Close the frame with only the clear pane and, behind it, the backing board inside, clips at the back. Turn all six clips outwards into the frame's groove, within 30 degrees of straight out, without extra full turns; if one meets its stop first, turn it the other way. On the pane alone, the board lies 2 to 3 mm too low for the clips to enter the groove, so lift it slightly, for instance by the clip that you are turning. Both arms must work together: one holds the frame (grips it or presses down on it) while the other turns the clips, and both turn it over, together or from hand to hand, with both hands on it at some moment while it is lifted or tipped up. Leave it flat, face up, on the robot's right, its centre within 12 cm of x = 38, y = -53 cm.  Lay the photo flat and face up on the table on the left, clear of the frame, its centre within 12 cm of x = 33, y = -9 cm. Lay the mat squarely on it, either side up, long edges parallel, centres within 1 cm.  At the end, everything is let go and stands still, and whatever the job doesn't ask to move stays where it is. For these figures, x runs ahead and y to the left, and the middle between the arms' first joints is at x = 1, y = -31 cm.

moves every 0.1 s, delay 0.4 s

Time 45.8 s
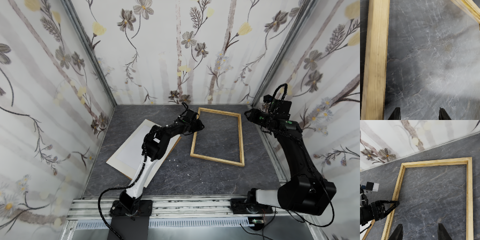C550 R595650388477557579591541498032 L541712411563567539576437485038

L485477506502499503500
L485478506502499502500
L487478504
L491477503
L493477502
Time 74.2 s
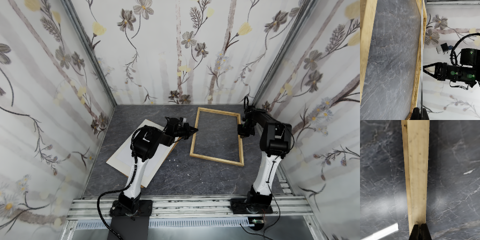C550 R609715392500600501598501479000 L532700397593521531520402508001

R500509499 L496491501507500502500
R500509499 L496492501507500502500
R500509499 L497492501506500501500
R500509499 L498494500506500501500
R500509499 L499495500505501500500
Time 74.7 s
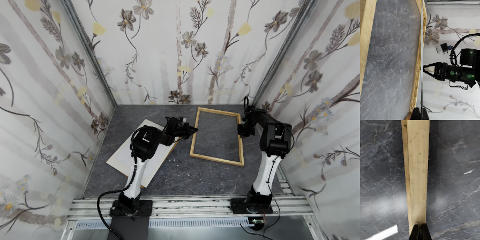C550 R609715392500600501598501479000 L532699397593522531520402508001

R500509499 L500495500505500500500
R500509499 L501495501504500499500
R500509499 L501494501503500499500
R500509499 L501495501
R500509499 L501495501
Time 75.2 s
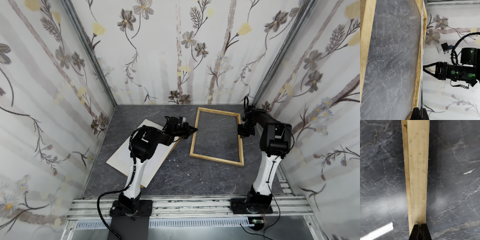C550 R609715392500600501598501479000 L531699397592523531522403506001

R500509499 L501495501
R500509499 L501495501
R500509499 L501496501
R500509499 L501497501
R500509499 L501497500
R500509499
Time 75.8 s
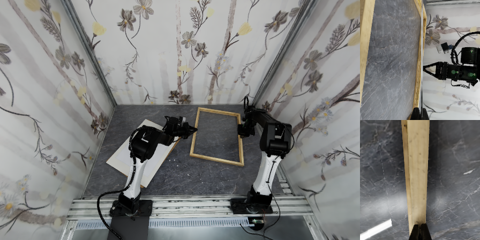C550 R609715392500600501598501479000 L530698397592522531522403504001

R500509499
R500509499
R500509499
R500509499
R500509499 L502500501
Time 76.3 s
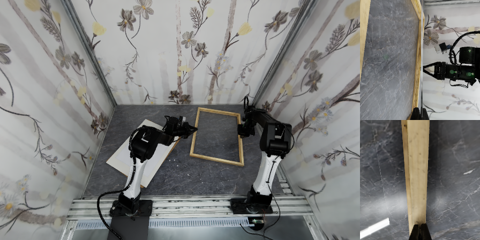C550 R609715392500600501598501479000 L531698397592521531522402503001

R500509499 L504500501
R500509499 L506501502
R500509499 L508500503
R500509499 L511501503
R500509499 L514501503
R500509499 L512505503
R500509499 L509511502499501500500
R500509499 L505517502
R500509499 L504521502499501500500
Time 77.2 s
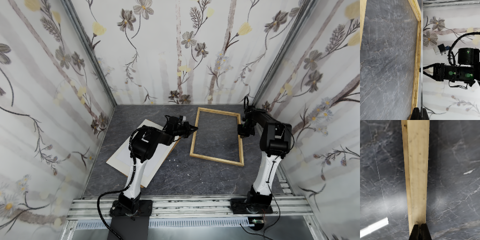C550 R609715392500600501598501479000 L532696398592521532521402502001

R500509499 L503523502500501499500
R500509499 L502526501
R500509499 L502525501500501500500
R500509499 L501524500500501500500
R500509499 L501525499500501499500
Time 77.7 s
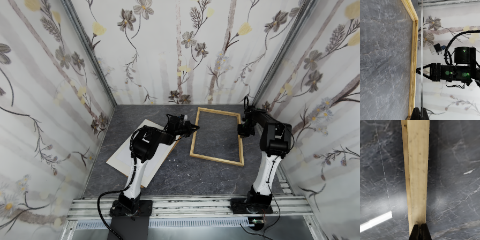C550 R609715392500600501598501479000 L533695398593519532520402499001

R500509499 L501527498
R500509499 L501528497
R500509499 L501527496496501500500
R500509499 L501526496496501500500
R500509499 L501527496495501501500
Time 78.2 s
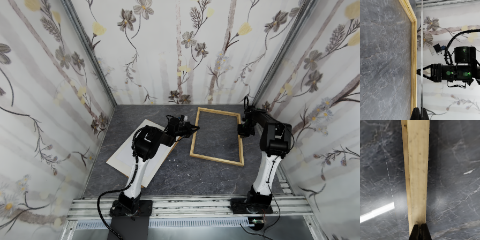C550 R609715392500600501598501479000 L534697399593515533518402495001

R500509499 L501528495495501501500
R500509499 L501527495495501502500
R500509499 L501527495495501502500
R500509499 L501527495494501502500
R500509499 L501527495494501502500
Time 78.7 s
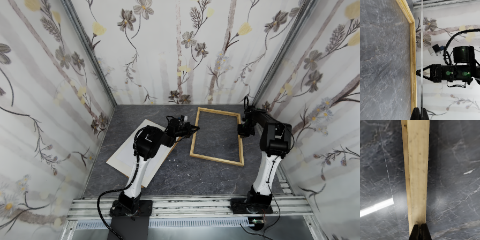C550 R609715392500600501598501479000 L534697399593513533516402493001

R500509499 L501524495495501502500
R500509499 L501515496496501501500
R500509499 L501506497
R500509499 L501505497
R500509499 L501505497
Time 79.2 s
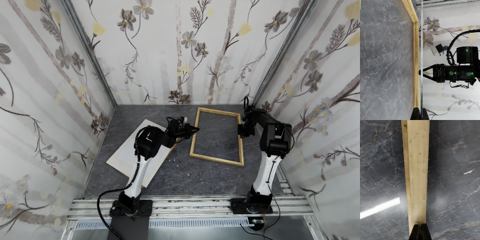C550 R609715392500600501598501479000 L534701399593514533516401495001

R500509499 L501505498
R500509499 L500505498
R500509499 L500504498
R500509499 L500504499
R500509499 L500504499
R500509499 L500504499
R500509499 L500504499
R500509499 L500504499
R499509499 L500504499
R500509499 L500503499
R500509499 L500503499
R500509499 L500503499
R500509499 L500503499
R500509499 L500503499
R500509499 L500503498
R500509499 L500504498
R500509499 L499504497500501501500
R500509499 L499504497
R500509499 L499504496
R500509499 L499504497
R500509499 L499504497
R500509499 L499504497
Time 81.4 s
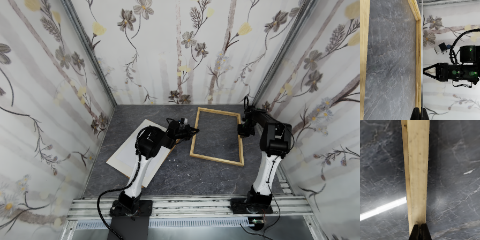C550 R609715392500600501598501479000 L534703398594514532516401496001

R500509499 L499504497
R500509499 L499503498
R500509499 L499502499
R500509499 L500495502
R500509499 L500495502
R500509499 L500495502
R500509499 L500495502
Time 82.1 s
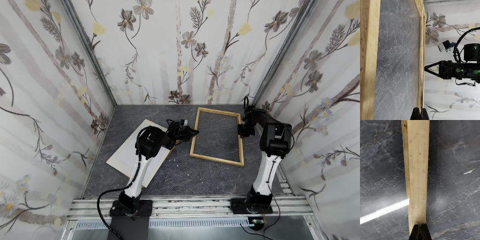C550 R609715392500600501598501479000 L534705397594516531517402499001

R500509499 L500495502
R500509499 L500495502
R500509499 L500495502
R500509499 L501496502
R500509499 L501496503
R500509499 L502497503
R500509499 L503498503
R500509499 L504498504501499499514
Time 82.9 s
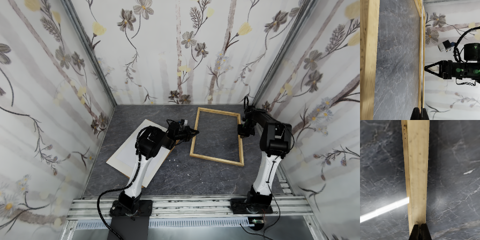C550 R609715392500600501598501479000 L534705397594516531518402498001

R500509499 L504498504501499500507
R500509499 L505496504502499502510
R500509499 L504493505502499503505
R500509499 L503490506504498505511
R500509499 L504486508505498506507
R500509499 L504482509508498510507
R500509499 L505478510510498513500
R500509499 L504480510511498515505
